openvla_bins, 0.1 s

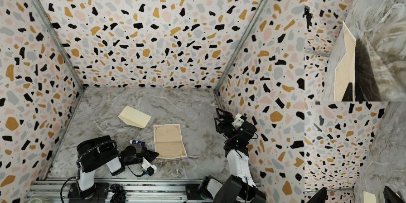R 365 75 773, -21 -64 74, 18 72 67, 79. L 26 312 803, 93 -1 36, -13 92 37, 4. Camera 871, 1 -63 -78

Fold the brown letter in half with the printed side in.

128 128 128 128 128 128 215 129 125 125 122 131 123 0
